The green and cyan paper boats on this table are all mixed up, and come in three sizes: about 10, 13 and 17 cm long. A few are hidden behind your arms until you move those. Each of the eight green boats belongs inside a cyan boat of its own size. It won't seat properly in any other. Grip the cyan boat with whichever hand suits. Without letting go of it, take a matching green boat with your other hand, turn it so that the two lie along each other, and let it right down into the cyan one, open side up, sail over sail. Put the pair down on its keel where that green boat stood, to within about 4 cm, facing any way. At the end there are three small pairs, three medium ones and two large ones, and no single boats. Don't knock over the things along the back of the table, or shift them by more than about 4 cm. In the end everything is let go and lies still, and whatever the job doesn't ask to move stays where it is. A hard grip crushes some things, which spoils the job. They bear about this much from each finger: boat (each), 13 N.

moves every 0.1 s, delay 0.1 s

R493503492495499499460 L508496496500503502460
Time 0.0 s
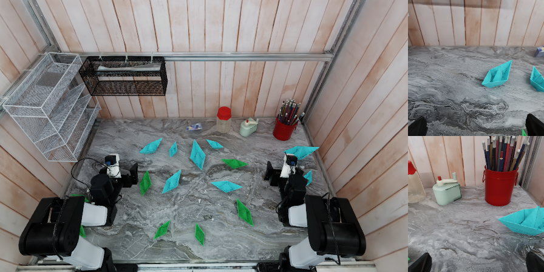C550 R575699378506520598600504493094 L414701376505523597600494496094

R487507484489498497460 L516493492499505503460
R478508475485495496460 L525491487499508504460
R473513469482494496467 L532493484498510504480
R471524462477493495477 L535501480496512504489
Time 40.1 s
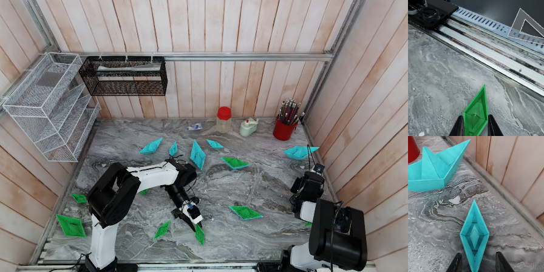C550 R606714365546554571584500446034 L492711314550557435420501440020

hold
hold
R500502499
R500502499
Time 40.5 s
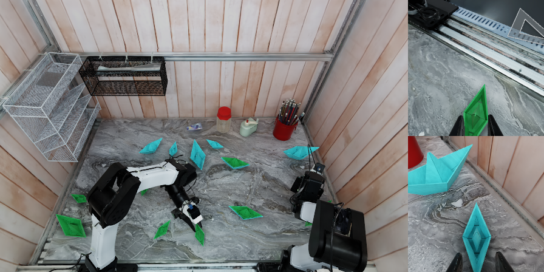C550 R605713366545553572584501446034 L492711314550557435420501440020

hold
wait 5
R500502500 L502504500500499499500
R500503501501500499500 L504508501
R500507502 L504515499501499499500
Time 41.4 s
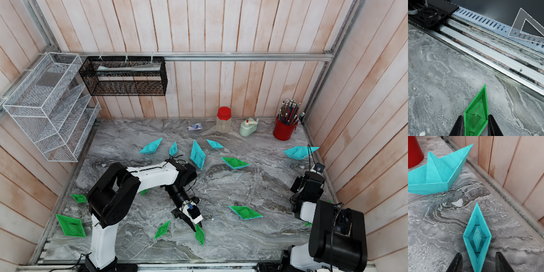C550 R605713366545553572584501446034 L492711315551557435420502439020

R501511503 L504521496
R502512504 L503525493
R503511505503500499500 L503526493
R502509504502500499500 L501524492497499502500
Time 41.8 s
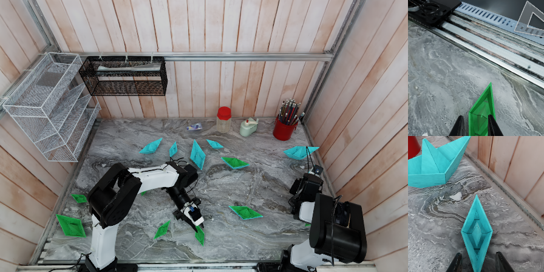C550 R605718365545554571584501446034 L494714315552558437421505439020

R502509502501500499500 L498523491495500503500
R501503503 L497519492495500503500
R501500503 L498515493495500503500
R501499503 L498513493495500502500
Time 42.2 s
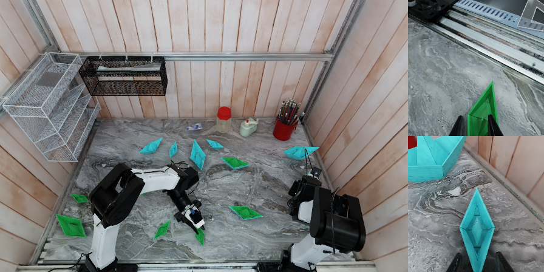C550 R605721365545554571584501446034 L494718314552558438421505439020

R501500502 L497512493495500502500
L497512493495500503500
L497512493495500503500
L497510493496500502500
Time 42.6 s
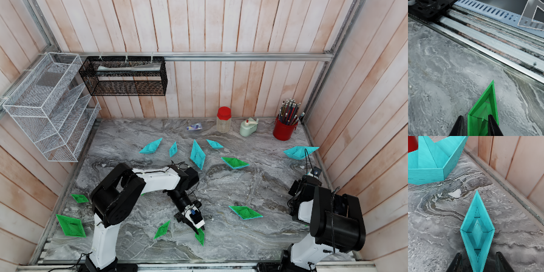C550 R605721366545553572584501446034 L494719314552558437421504439020

L498505496
hold
hold
hold
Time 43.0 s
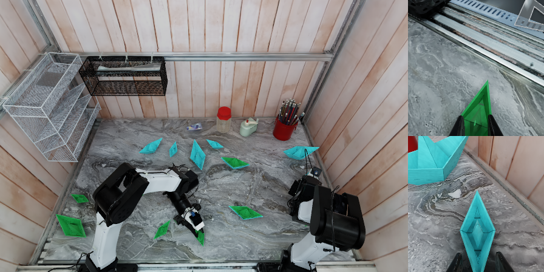C550 R605721366545553572584501446034 L493721312551557435421501439020

hold
R500500499499500500480
R500500499500500500480
R500500499500500500489
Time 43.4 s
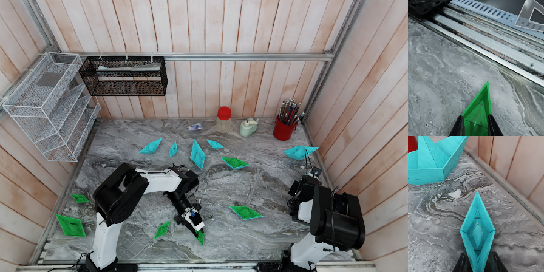C550 R605721366545553572584501447022 L493721312551556435421501439020

hold
hold
hold
L500500500500500500488
L500500500500500500488
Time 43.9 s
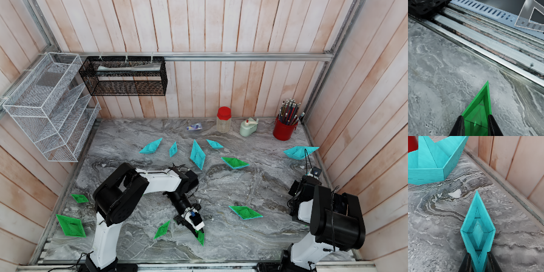C550 R605721366545553572585501447017 L493721312551556435421501439017

L500500500500500500493
hold
hold
hold
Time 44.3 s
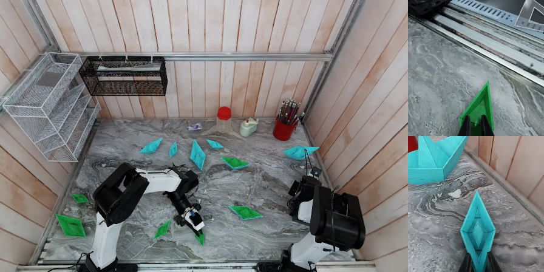C550 R605721366545553572585501447017 L493721312551556435421501439007

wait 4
R501497502501500500500
R501493503502500499500
R501488504 L502496501500500499500
R501483504503500499500 L503492501500499498500
R501480502501500500500 L503486501501499497500
R501479501 L503481501501500497500
R484478501498492500500 L502474501
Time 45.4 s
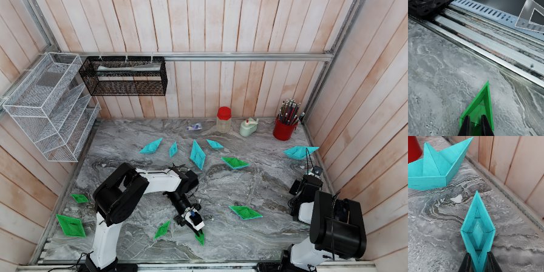C550 R605717366545551573585501447017 L494721312552556435421501439007

R468478501498483500500 L502467501501499498500
R449480498497474501500 L501463503501494499500
R436486495496468501500 L500463504501488499500
R425495488494463501500 L496465503501482501500
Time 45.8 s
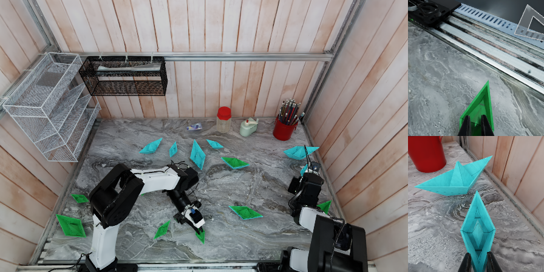C550 R596707365535548580592501460017 L494714313553556437422502437007

R420500483493460501500 L493468501500478502500
R417499480494457501500 L491471504500475502500
R415497478495455501500 L492473507500472502500
R413497474496454501500 L491475508501470502500
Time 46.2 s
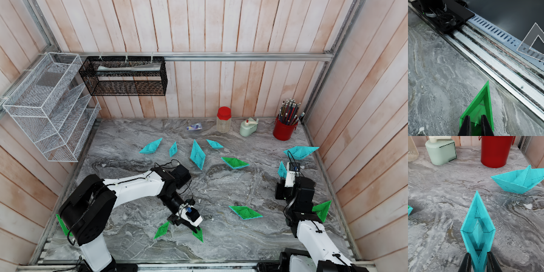C550 R573702361502549587600499499017 L491705311563557447436501423007

R413496471497453501500 L490477509502468503500
R415494467498452500500 L490478511503466503500
R417491466499452500500 L490480512503464503500
R420491463500453500500 L490482514503463502500
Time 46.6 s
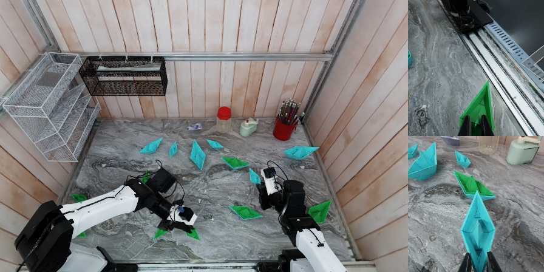C550 R547701352461550577589499545017 L486698309574558467460498408007

R423489463501453500500 L489484515503461501500
R429493460501454500500 L490486515503461500500
R434497458502455500500 L490486516503460498500
R442502455502456500500 L490487520503460496500
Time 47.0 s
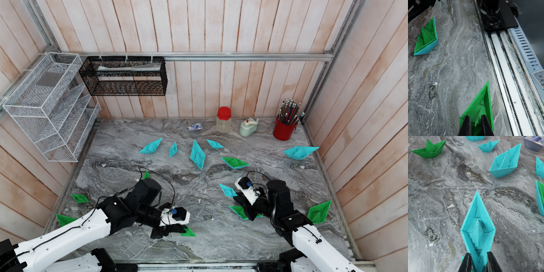C550 R523701339431552550558499582017 L481694307579560492491499400007

R447505453503457500500 L490487522504459495500
R453504456504460502500 L493490523504461493500
R456504457504462504500 L495491524504463492500
R463502463504467506500 L502497526504468491500
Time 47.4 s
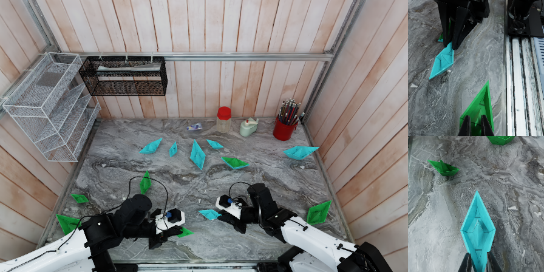C550 R509709323419557515519501598017 L478693307578560516521499402007

R467499468504471508500 L508499526504472491500
R476498483504481507500 L521501523505480490500
R484500495503490506500 L531502520506488490500
R490500501502495505500 L532498519507491490500
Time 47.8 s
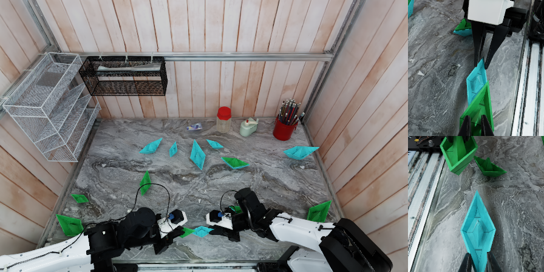C550 R501714313417556494494501600017 L481699308574561529537498407007

R493501500501497504500 L530493518507493489500
R495502497499497503500 L523489515507494490500
R497503495498497502500 L518487513507495491500
R497501495498497502500 L512486512506495492500
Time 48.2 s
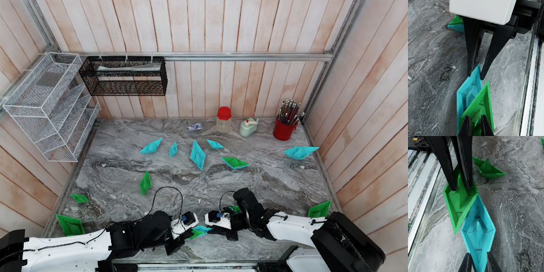C550 R500715314416554495493498600017 L487706309572563529539498408007

R497499495498497502500 L509484511506495492500
R497498495498497502500 L507481511506495491500
R498499495498497502500 L506482511506495492500
R498499495498497502500 L505483511506495492500
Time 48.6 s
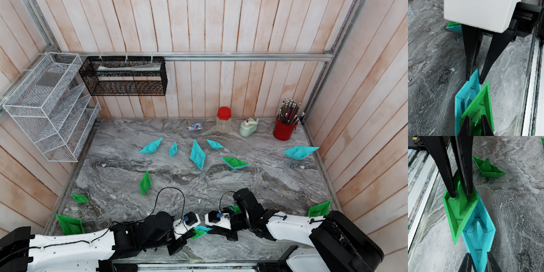C550 R500715314416554495492498600017 L488707310573562529539498408007

R498499495498498501500 L505483510506495493500
R499499497 L505485509505496493500
R499500498 L503488506504497495500
L502493504502498497500
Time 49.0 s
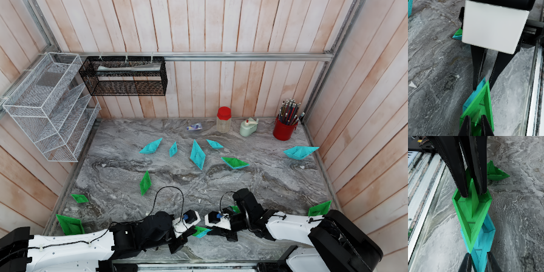C550 R500715313415553492490499600017 L489704312574558534542500409007

L500497502
hold
hold
hold
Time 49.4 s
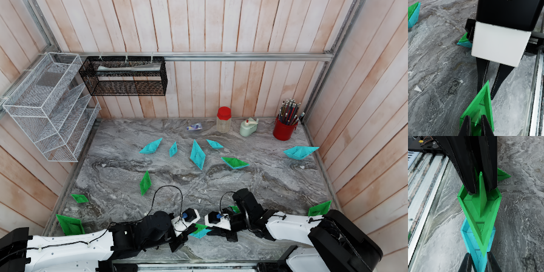C550 R500715313416553492490500600017 L490702313575556536543500410007

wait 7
L504501501
L508500502501500500500
L511500502
L514497501
L514494502501500497500
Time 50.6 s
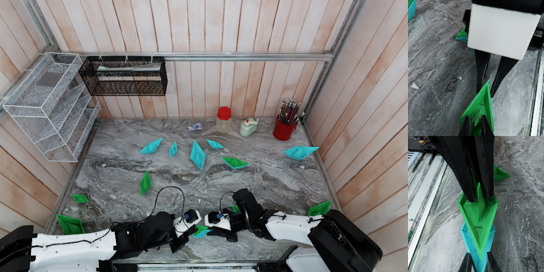C550 R500715313416553492490500600017 L490705312573558535543501410007

L513492503502500495500
L512495503502500495500
L511498503502500495500
L508503502501500496500
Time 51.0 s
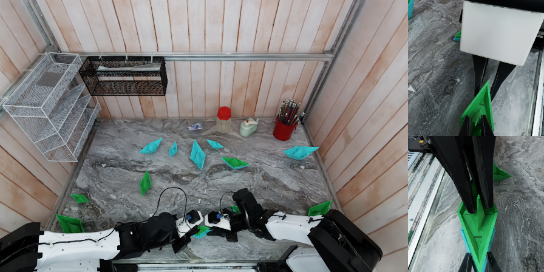C550 R500715313416553492490500600017 L492706312574557535543501410007

L505508501
L504508501
L504507501
L504503501501500498500
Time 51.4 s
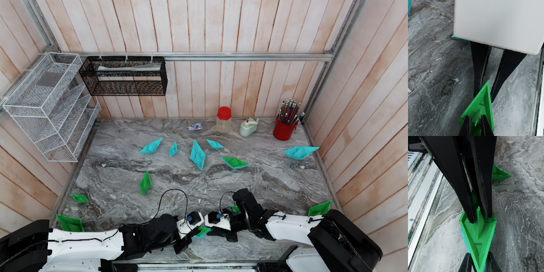C550 R500715313416553492490500600017 L492709313574557535543501410007

L503502501
L503500501501500499511
L502501501500500500511
L502500501500500500508
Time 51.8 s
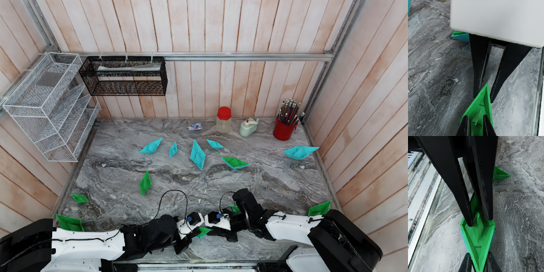C550 R500715313416553492490500600017 L493710313575556535543500410014

L502498501
L500495501501499499500
L498493501
L496489501
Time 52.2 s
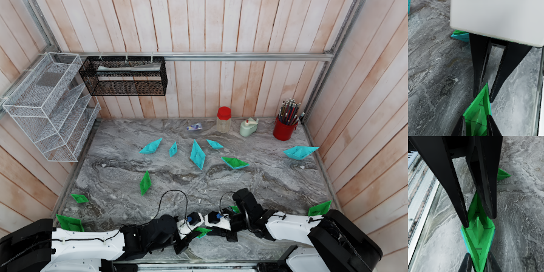C550 R500715313416553492490500600017 L492709313575556536543501410018

L493489500500500501500
R499501501 L491488500
R499502502501500501500 L491487500
R498506502 L488485515499491502519
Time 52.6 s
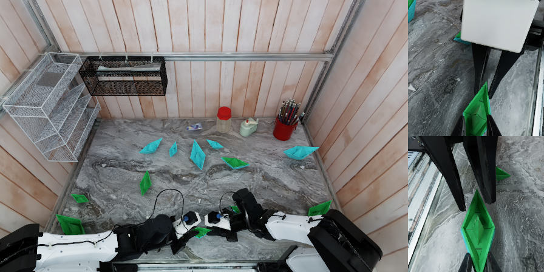C550 R499715313416553492490500600017 L490706312575555536543501410018

R499508501 L486484530500482502519
R500511499 L484488546500472504510
R501512498 L482492556499466505500
R501510499 L485491564500461505500
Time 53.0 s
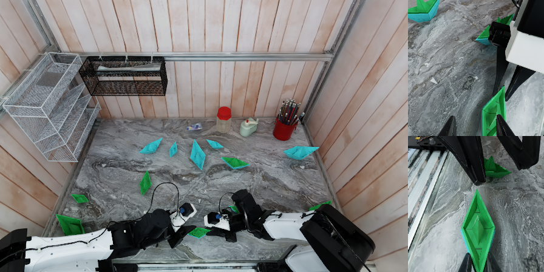C550 R499718313416553492490500600017 L486703319567558547557501418036

R500507499 L487489567500458505500
R501505499 L492486568502457504500
R501505498500500500500 L492484570504456503500
R502505497 L493486568506456502500
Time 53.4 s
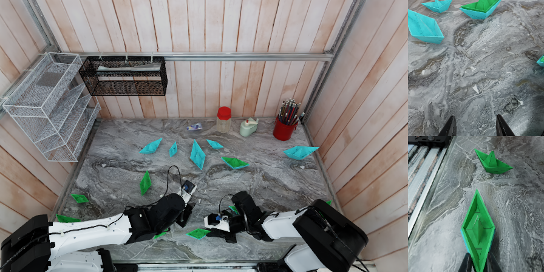C550 R499720313415553492491499600017 L484700338541561568584505445036

R502503498 L494487566506457502500
R502503498 L493488561508459502500
R502503498 L491489557508461502500
R502503497 L493492549508468501500
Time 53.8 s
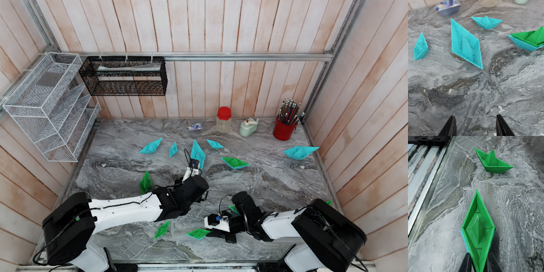C550 R499720313415553492491499600017 L486697358511558581598507482036

R502503498 L498495542506476501500
R501502498 L496498526505484502500
L494499514503490502500
L491500506502494503500
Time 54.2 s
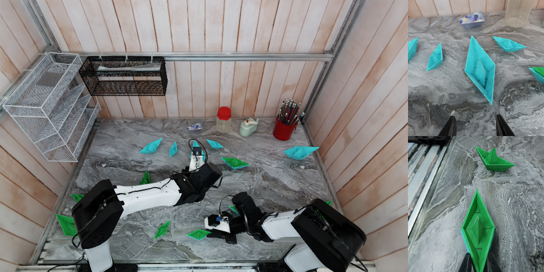C550 R499721313415553492491500600017 L488696369494554584600506503036

L493499505501496503500
L494499505501496503500
L494500505501496503500
L496500505501497503500
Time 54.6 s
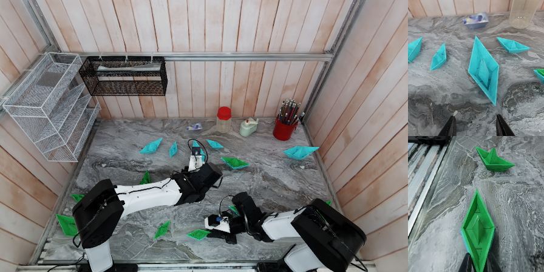C550 R499721313415553492491499600017 L487696370492553584600507506036

L497501503
L499501501
hold
hold
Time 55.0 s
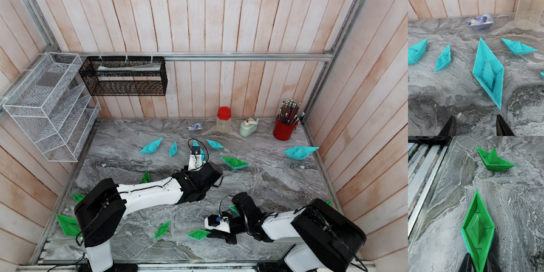C550 R499721313415553492490499600017 L486696371488553584599509508036

hold
hold
hold
R501500500499500500516 L503500504502500498500
R501500500499500499516 L506500507503499496500
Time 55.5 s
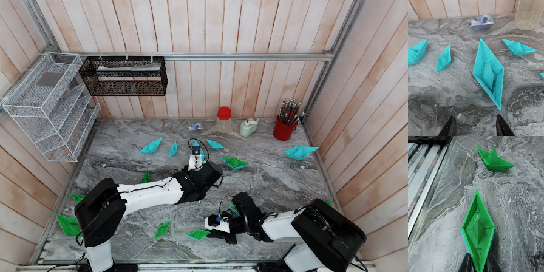C550 R499721313415553492490500600020 L486696371488552584599509508036

R501496500500500500510 L509501512505498495500
R501492501 L510501515506498494500
R502486502 L511501517508497493500
R502482502501500501500 L511500518509496492500
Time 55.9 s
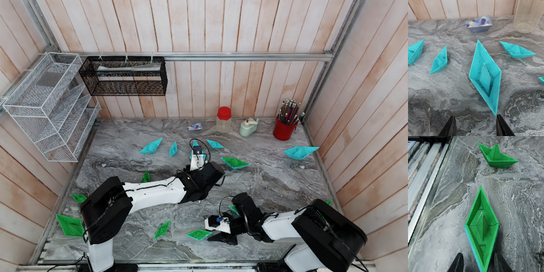C550 R500721312416554491490502600032 L488698373488550586599507510036

R503477501500500500500 L512500518510496493500
R502474501 L512501518510495493500
R516475501494506497493 L510503515511494494500
R532479500488513494493 L509505513511494495500
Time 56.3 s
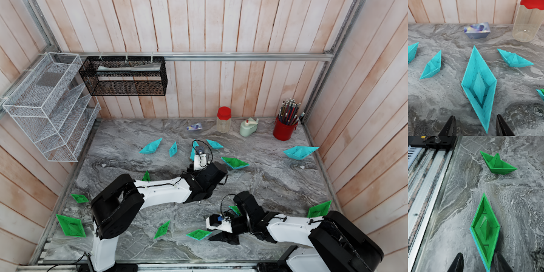C550 R501716311416554491491502600031 L491701378486544589599503514036

R548483501481523490500 L506509510511493498500
R555485500476529488500 L506512507510492499500
R560487502473535486500 L505511504507495499500
R563488503472539485500 L504508501504498499500
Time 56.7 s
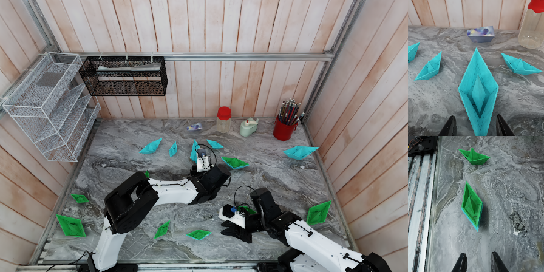C550 R515709314420559505516514598026 L491706382479537590598503521036

R567489503472543484500 L504501499502500498500
R569488502473545483500 L504499498502500498500
R572489503474546482500 L504500498
R574489503475546482500 L504500498
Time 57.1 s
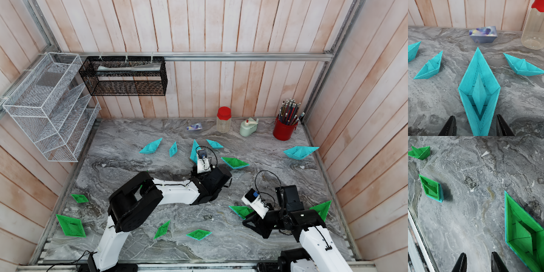C550 R536705321437573525562528573026 L491707382478536591597502523036

R577489504477547482500 L505500498
R579490505479546482500 L505500498
R580489506481545483500 L505500498
R582488507483545483500 L504500498
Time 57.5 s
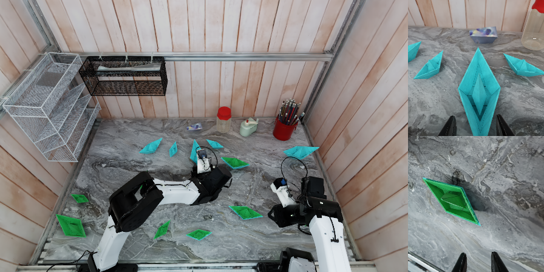C550 R560702326467589532593526526026 L491708382478535591597502523036

R582489506484543485500 L502500499
R582489506486542485500
R578492505487539486500
R574494505489536487500
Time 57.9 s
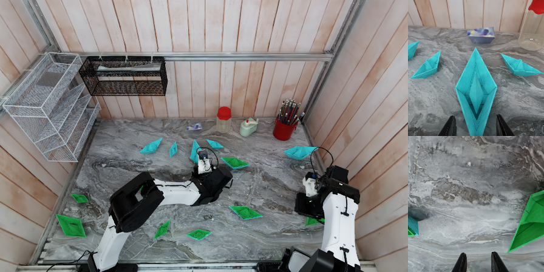C550 R585701329492597523597513478026 L492707382478535591597501523036

R565499506492531489500
R559503507494527491500
R537503505498516493500
R521501503500508496500
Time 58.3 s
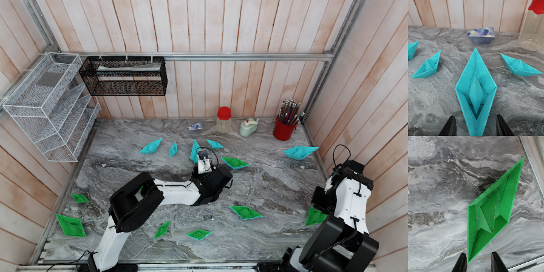C550 R602704331504599511586503449026 L492707382478535591597501523036

R510495502502503496500
R507495500501502497500
R506495499501502498500
R506495499
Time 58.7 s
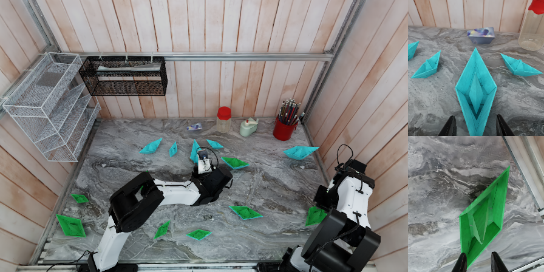C550 R605705332505599511584501446026 L492707382478535591597501523036

R506495499
R506495499
R505495500
R504495501
